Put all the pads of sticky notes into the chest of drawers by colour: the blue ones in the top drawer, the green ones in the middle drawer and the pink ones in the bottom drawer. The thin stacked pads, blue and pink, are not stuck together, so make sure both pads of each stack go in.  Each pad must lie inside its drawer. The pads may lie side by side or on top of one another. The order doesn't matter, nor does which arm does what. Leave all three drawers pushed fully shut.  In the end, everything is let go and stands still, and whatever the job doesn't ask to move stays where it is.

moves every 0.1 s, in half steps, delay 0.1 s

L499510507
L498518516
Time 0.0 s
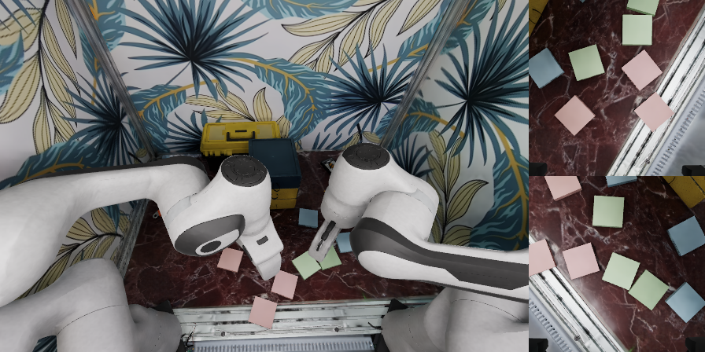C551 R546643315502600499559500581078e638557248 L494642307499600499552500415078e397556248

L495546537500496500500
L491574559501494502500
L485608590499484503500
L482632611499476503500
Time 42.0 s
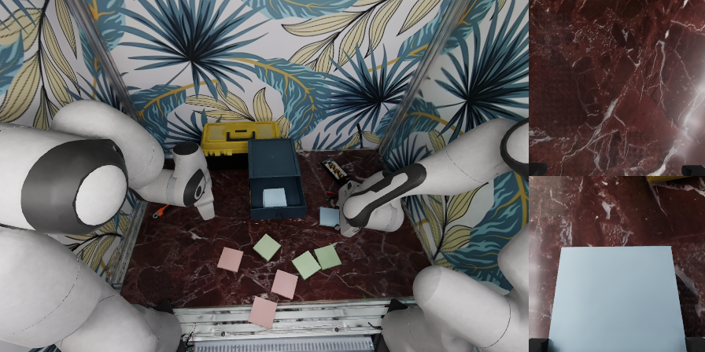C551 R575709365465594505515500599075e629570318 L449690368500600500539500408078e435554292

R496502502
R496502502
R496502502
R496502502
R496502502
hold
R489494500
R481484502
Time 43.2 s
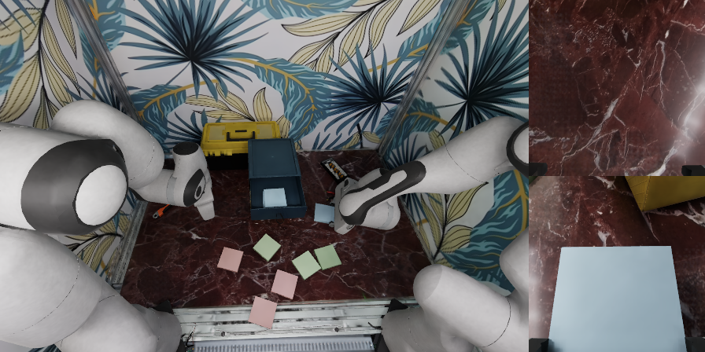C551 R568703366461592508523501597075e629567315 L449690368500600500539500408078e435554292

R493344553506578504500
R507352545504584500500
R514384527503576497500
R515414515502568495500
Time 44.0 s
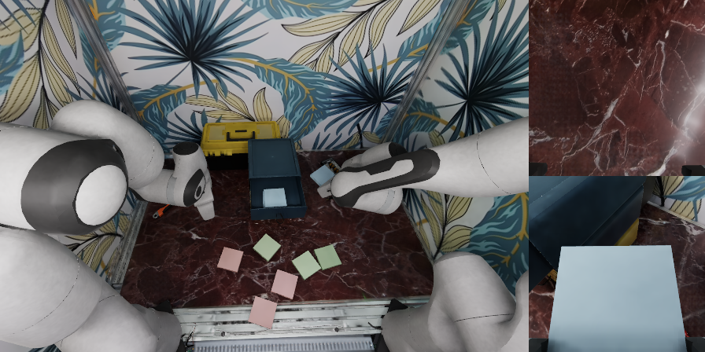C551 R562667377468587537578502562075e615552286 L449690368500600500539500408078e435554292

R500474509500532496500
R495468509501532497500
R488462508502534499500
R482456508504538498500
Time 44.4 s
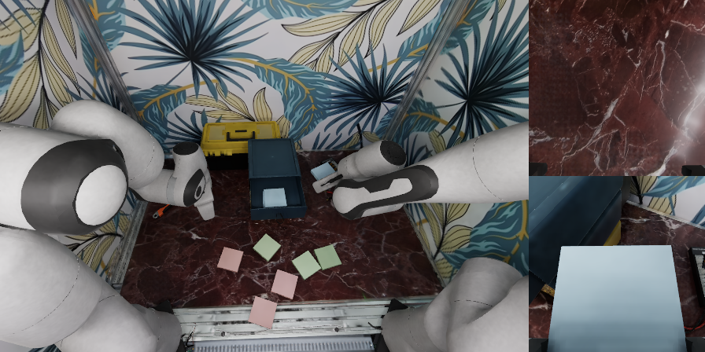C551 R561664377476588540587501549075e609551280 L449690368500600500539500408078e435554292

R468446506504542498500
R456434504504546498500
R435426501502546499500
R419424495502546499500
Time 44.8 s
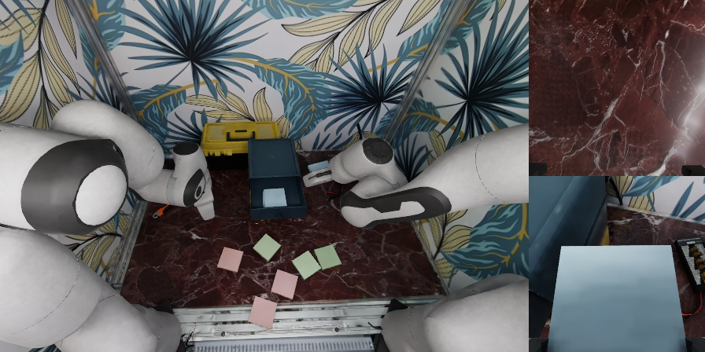C551 R556661376484589543595501533075e606550276 L449690368500600500539500408078e435554292

R389430477499540498500
R364438464497534497500
R354456447494522496500
R349472436492512497500
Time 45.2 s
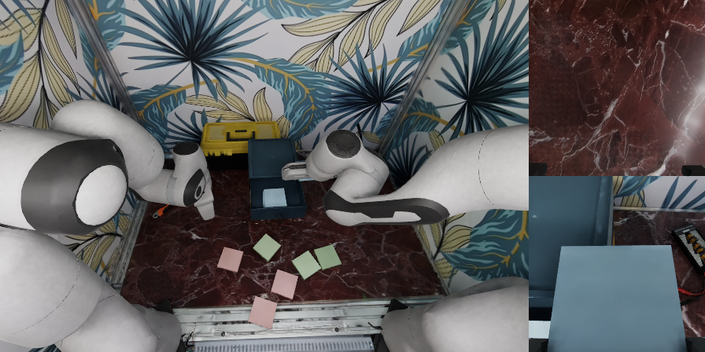C551 R538652370495591542600501510075e603550271 L449690368500600500539500408078e435554292

R369498438490506498500
R389520447491502500500
R421546474492502501500
R445562494
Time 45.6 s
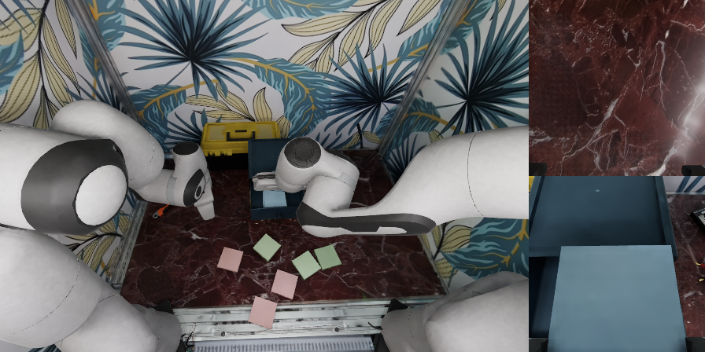C551 R519652358498593537600500506075e600551273 L449690368500600500539500408078e435554292

R467568515
R476566526
R481562530
R484558533
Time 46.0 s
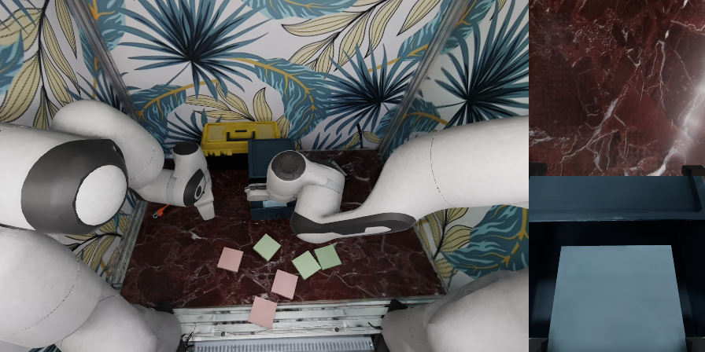C551 R516662356500594534600499505075e595552281 L449690368500600500539500408078e435554292

R484546529
R484536527503496503500
R484518523503496503500
R483504521504496505500e496508526
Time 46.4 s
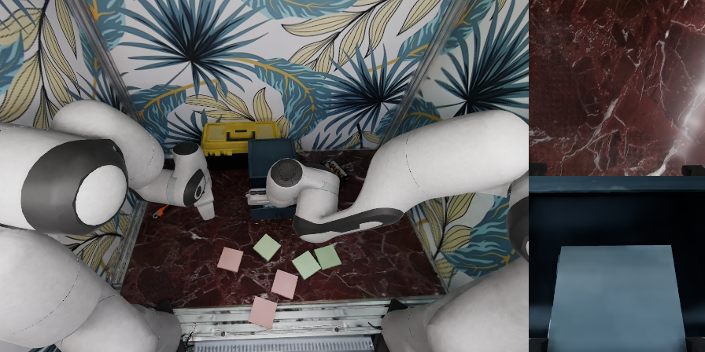C551 R516671358500594533600498504075e592554287 L449690368500600500539500408078e435554292

R484494518506496504514e501504517
R487490519506496504500
R488488518506498504500
R490488517505498502500
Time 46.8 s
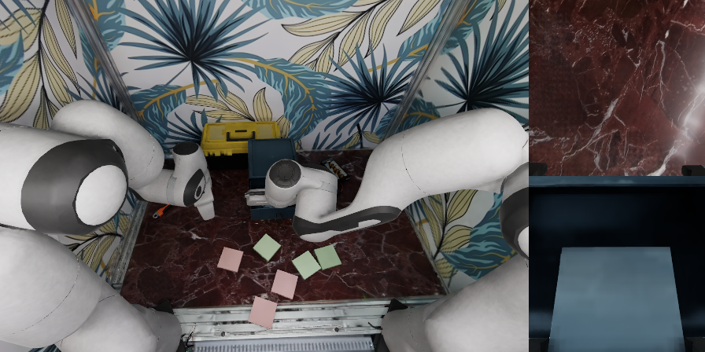C551 R515671358500594534600499505075e592555289 L449690368500600500539500408078e435554292

R490486513
R493486510
R495488509
R497490508
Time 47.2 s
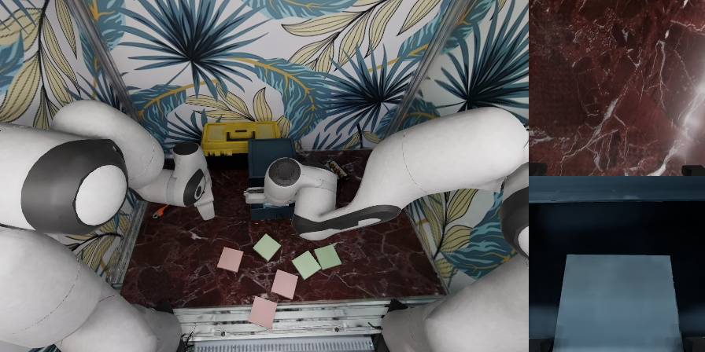C551 R514670359499594535600499505075e592555289 L449690368500600500539500408078e435554292

R499490507
R499492507
R501492506
R502494504
R501496502
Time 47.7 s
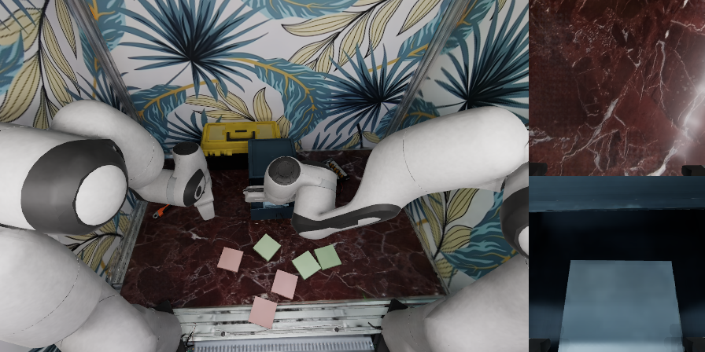C551 R513669360498594535600500505075e592555289 L449690368500600500539500408078e435554292

hold
hold
hold
hold
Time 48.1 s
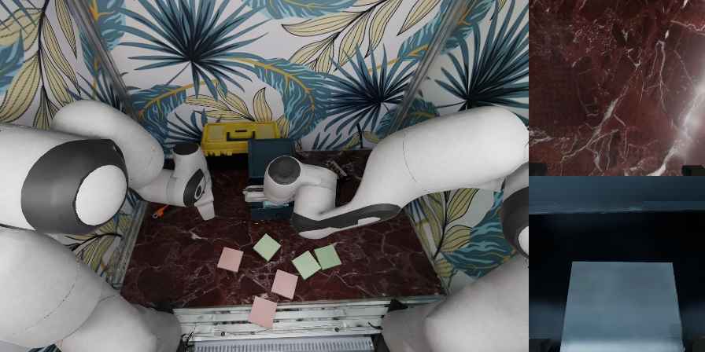C551 R513669360498594535600500505075e592555289 L449690368500600500539500408078e435554292

hold
hold
R503486497
R502474495
R502452490
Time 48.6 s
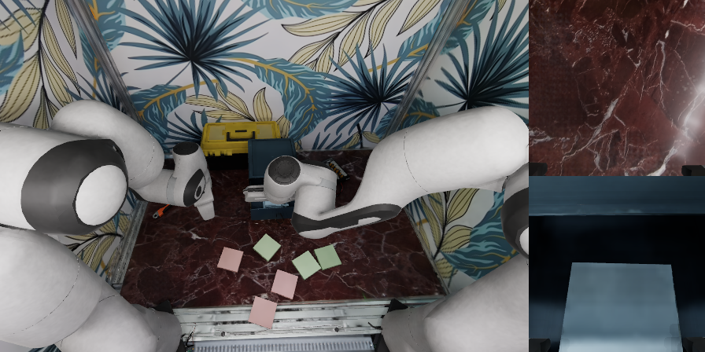C551 R513668360499593536600499506075e593555288 L449690368500600500539500408078e435554292

R503432483
R504430470499502503474
R506436460499502503474
R510462449499502503487
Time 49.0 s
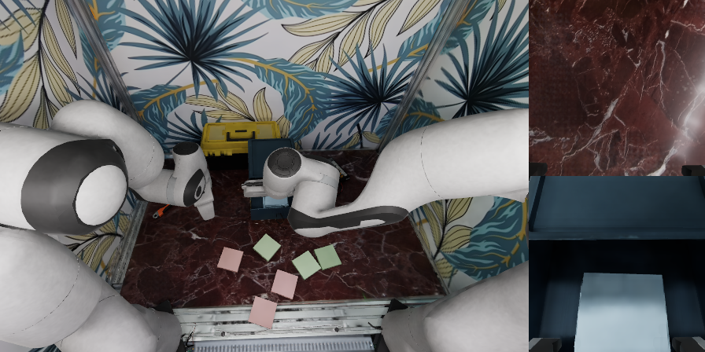C551 R513660359498593537600499506052e595553283 L449690368500600500539500408078e435554292

R514484443498502501509
R516504434498502501500
R517514429499502503500
R516530418502502504500
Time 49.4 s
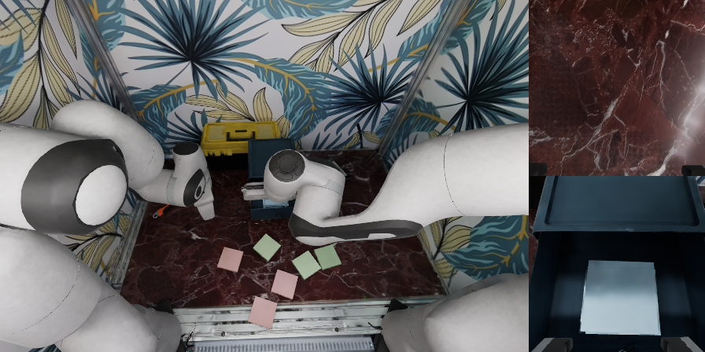C551 R514656353499593538600498507050e597551275 L449690368500600500539500408078e435554292

R516544408502504505500
R514562413505504506500
R515576421505504506500
R511574447503504507500
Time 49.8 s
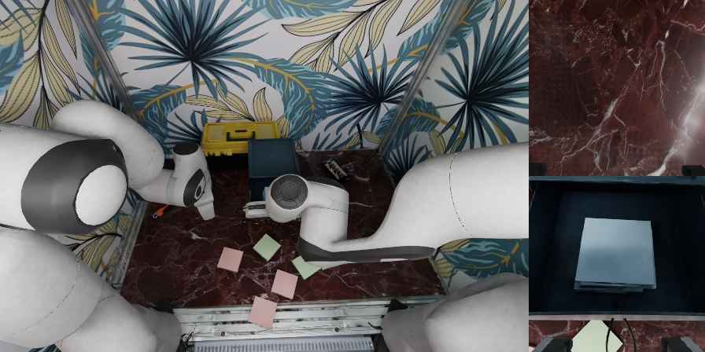C551 R515661343500592539600497508050e598551271 L449690368500600500539500408078e435554292

R508570468501504508500
R496552506498504510500
R484538533495506509500
R481526550493506510500
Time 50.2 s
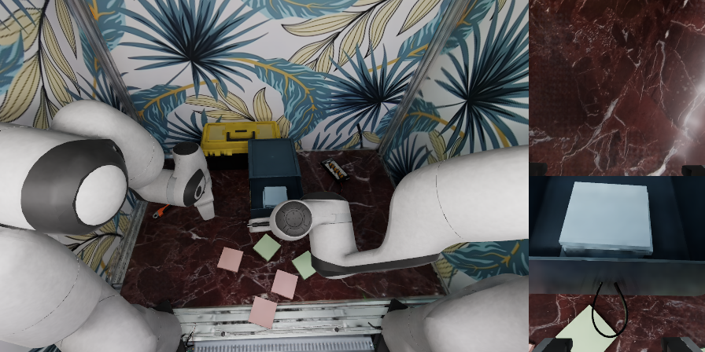C551 R518670338500590543600496508050e596551273 L449690368500600500539500408078e435554292

R477518561493504510500
R478516558492504508500
R479518555494502507500
R477518563494500507500
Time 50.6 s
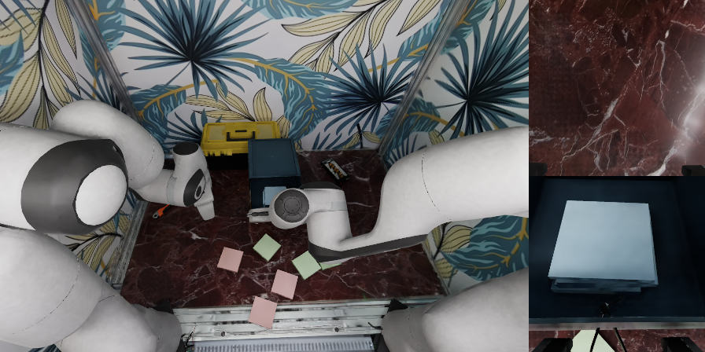C551 R517671346500590543600497506050e595552280 L449690368500600500539500408078e435554292

R477518571494500505500
R478516584494500505500
R479516595494500505500
R480518598495500504500
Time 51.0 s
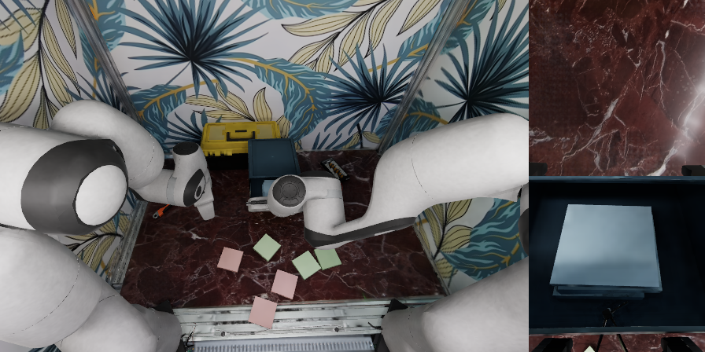C551 R516671355499591542600498506050e594554287 L449690368500600500539500408078e435554292

R483518600
R485520590
R489520579
R490520561
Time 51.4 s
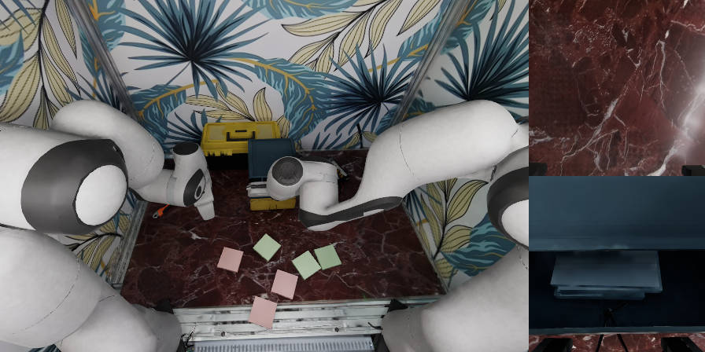C551 R515670369498591542600500506050e593557295 L449690368500600500539500408078e435554292

R492518547
R494518536
R495518528
R496518519
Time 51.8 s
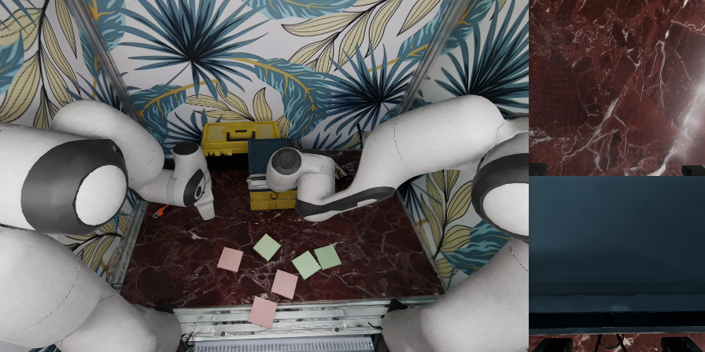C551 R515671375498591542600500506050e593558299 L449690368500600500539500408078e435554292

R497518512
R497518508
R496516506
R496516506
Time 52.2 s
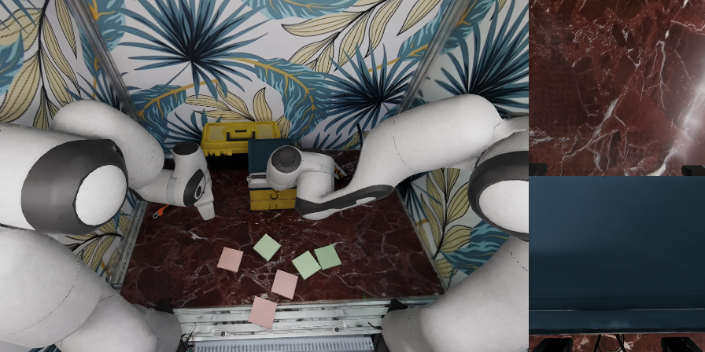C551 R515671376498591542600500506050e592559300 L449690368500600500539500408078e435554292

R496516506
R496514506
R495512504
R495506502
R496502500
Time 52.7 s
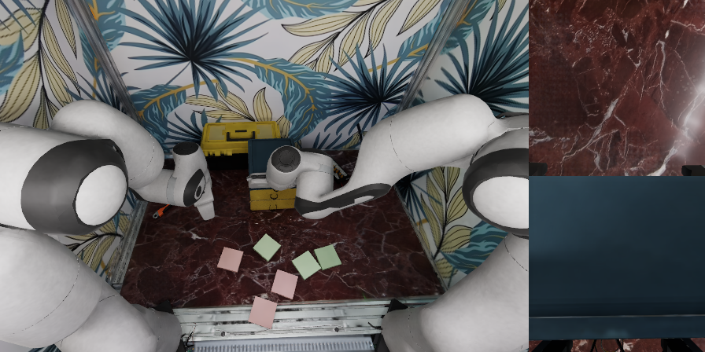C551 R515673377498591541600500506050e592560302 L449690368500600500539500408078e435554292

hold
hold
hold
hold
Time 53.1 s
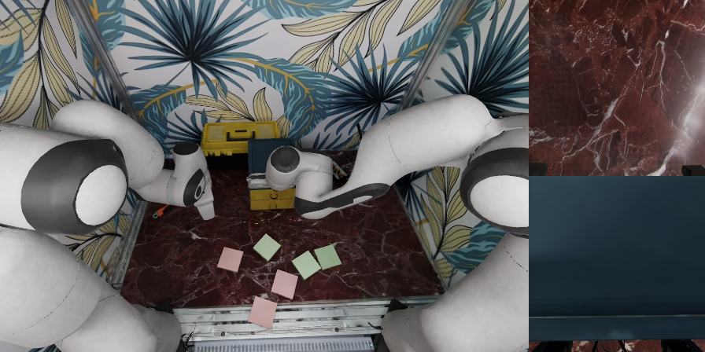C551 R515673377498591540600500506050e592560302 L449690368500600500539500408078e435554292

hold
hold
hold
hold
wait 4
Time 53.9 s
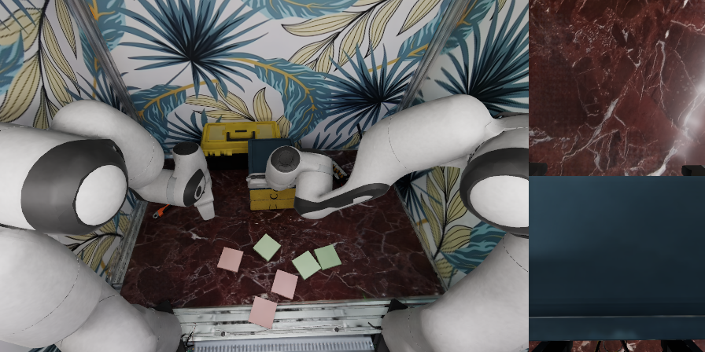C551 R514673377497591540600500506050e592560302 L449690368500600500539500408078e435554292

R502498486
R503496472
R505494437499502498515
R510492404497502499515
R511498388488510499508
R514502384478518499500
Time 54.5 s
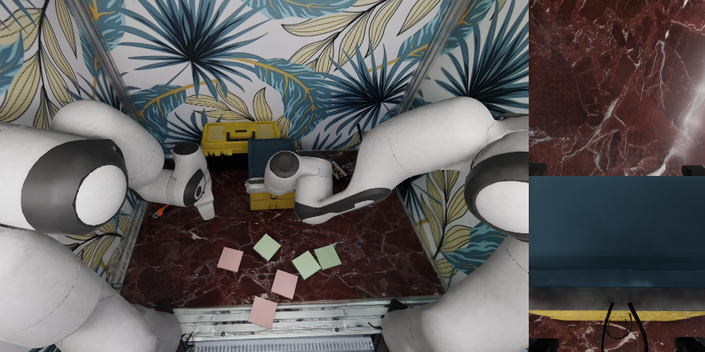C551 R513674371497592539600500508066e591559300 L449690368500600500539500408078e435554292

R511520392460532498500
R510538404445540498500
R499564409438554503512
R489586411436566509512
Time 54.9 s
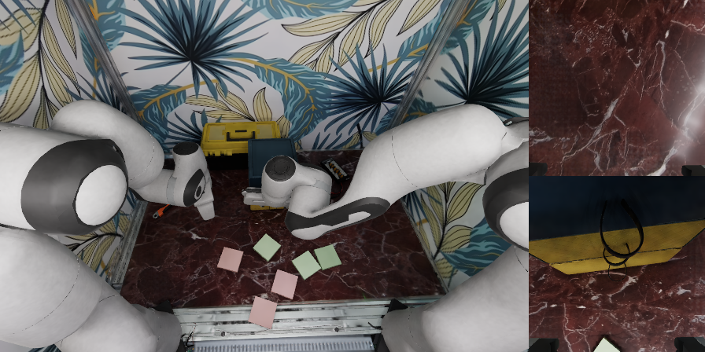C551 R512676356500598522600502491068e591557296 L449690368500600500539500408078e435554292

R480610415448574510507
R472624416458580510500
R469624426478572505500
R469618435493564499500
